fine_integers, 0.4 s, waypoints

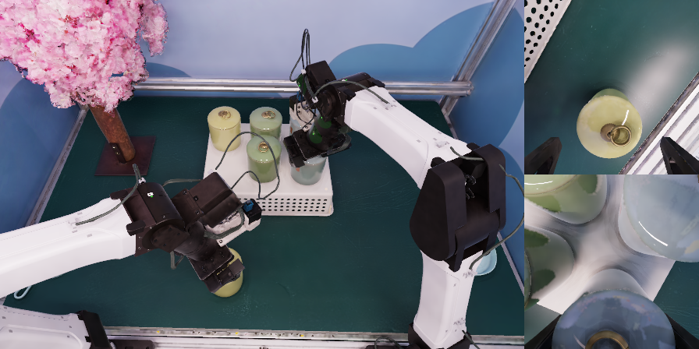R 401 -106 151, 27 14 -95, 44 -90 -1, 80. L 162 76 130, 18 -26 -95, -82 -58 0, 93. Camera -104 -6 751, 60 1 -80, 2 -100 0
40079,-10570,15103,-29569,-6787,-4503,7972,16241,7558,13032,26289,-13589,4293,9318

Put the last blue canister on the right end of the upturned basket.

40222,-10711,15730,-29474,-6791,-5120,3893,16313,7562,13112,26228,-13664,4319,9400
